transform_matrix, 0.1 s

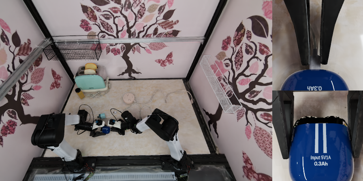R 215 121 30, -2 87 -49, 100 1 -2, 8. L 214 180 24, 1 -82 -57, -100 -1 0, 56. Camera -123 -56 869, 64 0 -77, -2 -100 -1
right matrix: 0.009 1.000 -0.019 0.215 0.487 0.012 0.873 0.121 0.874 -0.017 -0.486 0.030; gripper: 0.008
left matrix: 0.007 -1.000 0.009 0.214 -0.568 -0.011 -0.823 0.180 0.823 0.000 -0.568 0.024; gripper: 0.056

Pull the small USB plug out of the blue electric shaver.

right matrix: 0.087 0.996 0.000 0.216 0.566 -0.050 0.823 0.097 0.820 -0.072 -0.568 0.011; gripper: 0.000
left matrix: 0.007 -0.999 0.032 0.222 -0.630 -0.029 -0.776 0.194 0.776 -0.015 -0.630 0.021; gripper: 0.015
